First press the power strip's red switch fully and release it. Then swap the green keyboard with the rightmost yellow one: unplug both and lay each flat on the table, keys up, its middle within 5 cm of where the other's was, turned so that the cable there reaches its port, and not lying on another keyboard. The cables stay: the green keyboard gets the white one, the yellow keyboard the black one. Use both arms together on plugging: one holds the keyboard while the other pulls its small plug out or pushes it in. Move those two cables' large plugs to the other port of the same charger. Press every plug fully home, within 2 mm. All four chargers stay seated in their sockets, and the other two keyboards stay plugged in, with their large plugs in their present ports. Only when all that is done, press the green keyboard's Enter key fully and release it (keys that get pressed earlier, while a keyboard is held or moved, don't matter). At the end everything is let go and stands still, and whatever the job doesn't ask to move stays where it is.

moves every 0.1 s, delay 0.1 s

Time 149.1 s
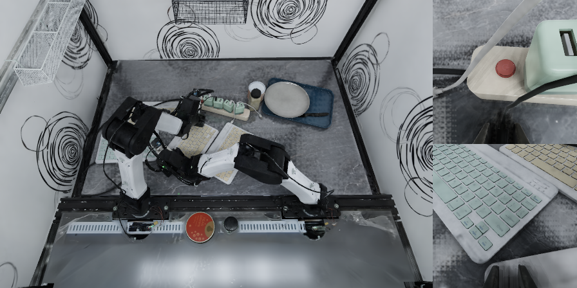C563 R449710339438557553566501576021 L483709395518570569597500474021

R503507498499499497500 L500501499499501500479
R503507499499500497500 L500501499499501500491
R503507498499499497500 L501501499500501500492
R503507498499499497500 L500501499500501500492
R503506499
R502506498
R502505498
R502505498
R502505499 L499498501500505500492
R502505499 L499496502500510500492
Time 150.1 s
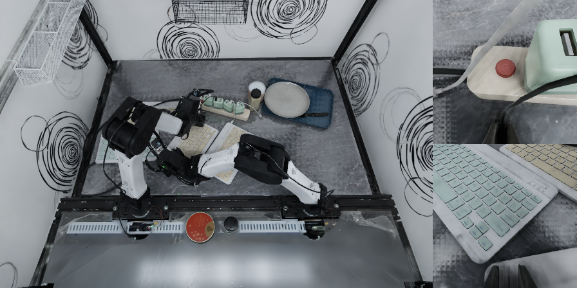C563 R449710339438557553565501576021 L483709395519570569596500474008

R502505499 L502496498499518498492
R502505499 L506498493498524497492
R502505499 L502499493499522499492
R502505499 L496501493500518503492
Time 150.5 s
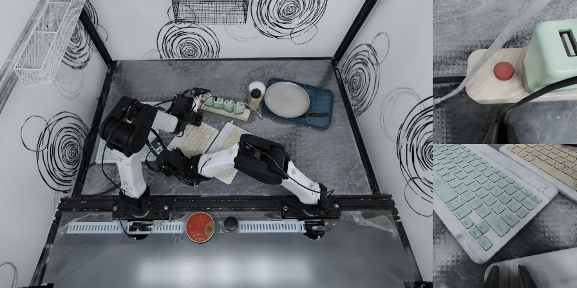C563 R449710339438557553565501576021 L482709396529570565592498460008

R502505499 L496501493501512503492
R502505499 L497501493500507503492
R502505499 L499501493499504502492
R502505499 L499501494499503501492
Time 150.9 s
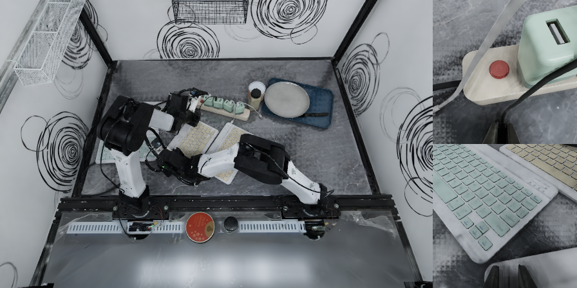C563 R449710339438557553565501576021 L481709396535570562587500451009

R502505499 L499500494
R502505499 L499500494
R502505499 L499501494
R502505499 L499501495
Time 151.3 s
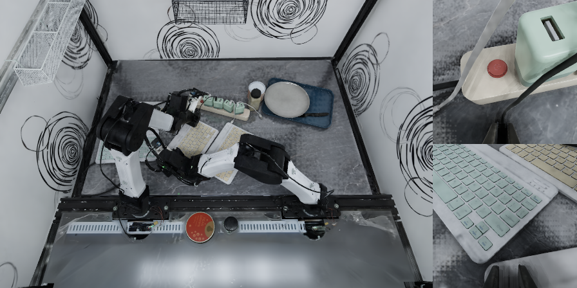C563 R449710339438557553565501576021 L481709396536570562586501449009

R502505499 L499501496
R502505499 L499501498
R502505499 L499501498
R502505499
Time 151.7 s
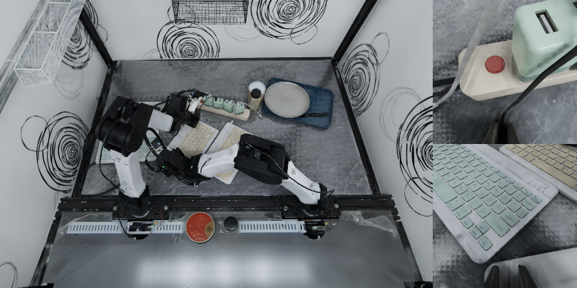C563 R449710339438557553565501576021 L481709395537570561586501448009

R502505499
R502505499
R502505499
R512522495498499492500 L499500499
R522539491495499486500 L498500498
R532555488493498480500 L498500497
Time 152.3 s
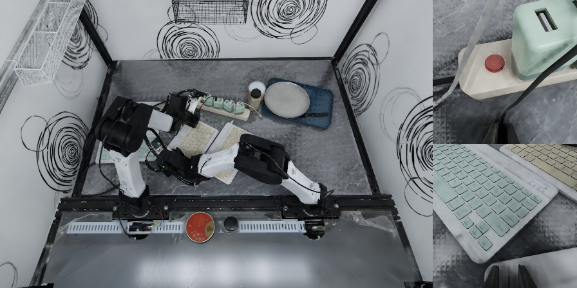C563 R449710339438557553565501576021 L481709394536570561586500448009

R541571485491498474500 L498500497
R543570488492499473500 L497502498
R544569491493500474500 L495503499499500501492
R546569493493501473500 L496504497
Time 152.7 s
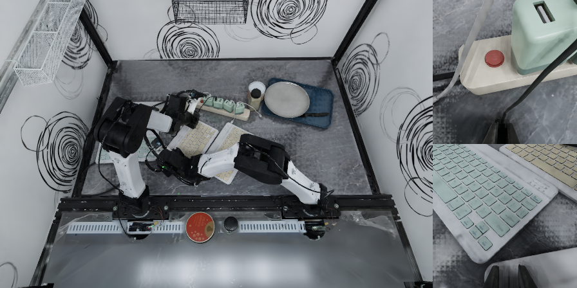C563 R449710339438557553565501576021 L481709393537571561586500448009

R547569495493501473500 L497506495
R547568497494502473500 L498507493498499502492
R549568499494503472500 L499508491497499502492
R549568499494503472500 L497510491496499503492
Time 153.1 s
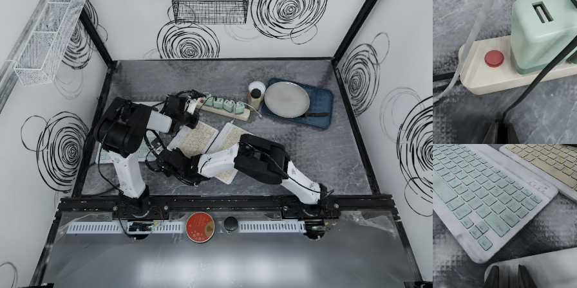C563 R449710339438557553565501576021 L481709393537570561585500448009

R549568499494503472500 L494511491495499503492
R549569498494502472500 L492511492495499503492
R549569498494502472500 L491511492495499503492
R549569498494502472500 L493511490495499503492
R549568499494503473500 L494511489495499503492
R548568499494503473500 L496511488495499503492
R548568499494503473500 L497511487495499503492
R548568499494502473500 L495511487495499503492
R548568499494502473500 L493511488494499503492
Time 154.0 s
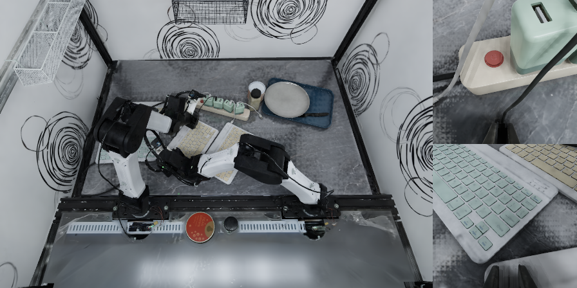C563 R449710339438557553565501576021 L481709393538569561585500448009

R548568498494502473500 L491511489494499503492
R548568498494503473500 L490511490494499503492
R548568499494503473500 L492511489494499503492
R548568499494503473500 L493511487494499503492
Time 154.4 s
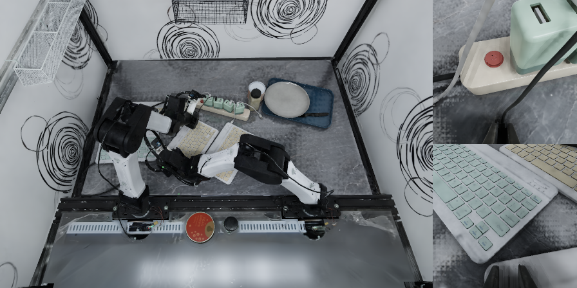C563 R449710339438557554565500576021 L481709393538569562585500447009

R548568499494503473500 L492511485494499503492
R548568499494502473500 L490511482494499503492
R548568499493503473500 L490512482494499503492
R549568499493503473500 L490514483493498504492
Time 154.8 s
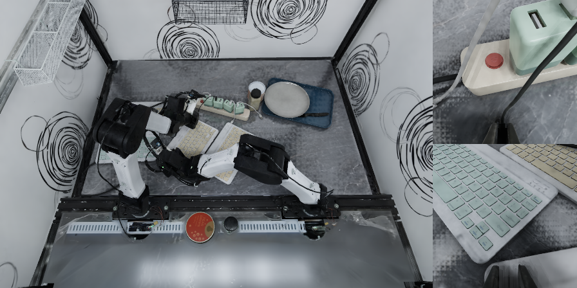C563 R449710339438557554565499576021 L481707393539568563585500447008

R539561493492501477500 L492515486493499504492
R530555488491498481500 L493514489493499504492
R522541491493499486500 L494513492494499503492
R517528495495500490500 L496512494495499503492
R509515498497500495500 L496512494495499503492
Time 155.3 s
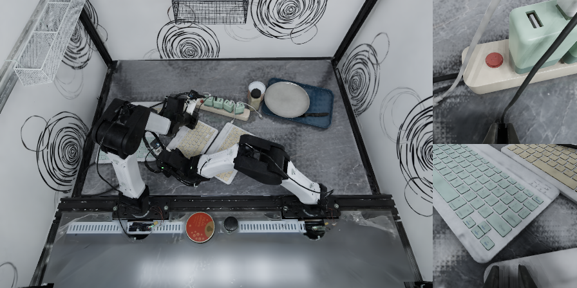C563 R449710339438557554565499576021 L480707393539568563585500447008

R502501501499501500500 L496512494495499503492
R502502501 L496512494495499503492
R502502502 L496511494495499503492
R503503502 L496509496496499503492
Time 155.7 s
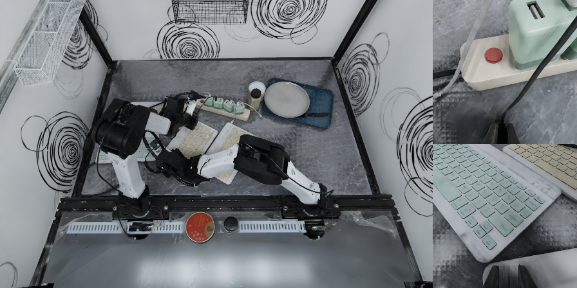C563 R448710338437557553564500576021 L480708392538569562585500447008

R503503502 L497507497497499502492
R503503503 L498506498
R503503503 L498505499
R503503503 L499505499
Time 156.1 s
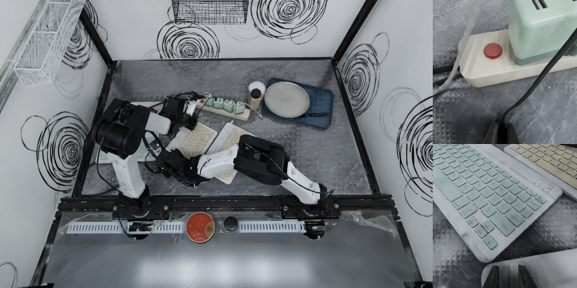C563 R448710338437557553564500577021 L480709391538570561585500447008

R503502502 L499505499
R503502502 L499505499
R503502503 L499504499
R503502502 L498504499
R503502502 L499504499
R503503503 L499504499
R503502503 L499504499
R503502502 L499504499
R503502502 L499504498
